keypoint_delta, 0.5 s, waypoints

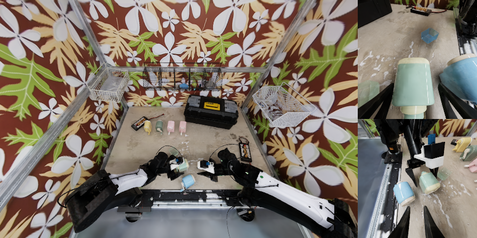R 115 665 163, -81 58 8, 9 -1 100, 26. L 9 748 210, 78 58 24, 29 0 -96, 85. Camera 795, 0 78 63, 100 0 0

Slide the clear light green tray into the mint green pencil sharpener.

R501500500495500450504499550 L496500506499500504501500496
